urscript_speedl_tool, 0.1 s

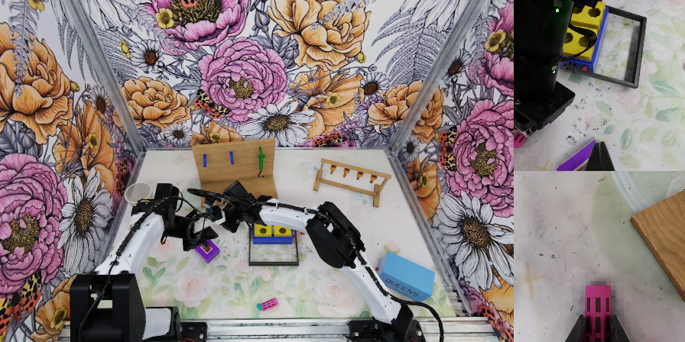R -126 857 497, -61 75 23, 35 -1 94, 20. L -128 741 375, 68 72 15, 22 0 -97, 0. Camera 880, 0 76 65, 100 0 0

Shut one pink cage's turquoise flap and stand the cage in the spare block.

speedl(in_tool([0.005, 0.000, -0.001, 0.00, 0.00, 0.00]), a=5) # right
rq_move(242) # right
speedl(in_tool([0.000, 0.000, 0.000, 0.00, 0.00, 0.00]), a=5) # left
rq_move(255) # left
